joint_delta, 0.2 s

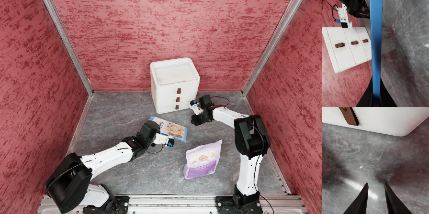R joints 15 118 81 -27 -8 -10, 457 -162 39, 37 24 -90, 46 -89 -4, 36. L joints -42 80 44 -1 -16 81, 326 77 147, 76 -31 -58, -52 26 -81, 9. Camera -123 60 879, 64 -1 -77, 0 -100 1

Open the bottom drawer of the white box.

R541473412737564592510 L482435508424356375491
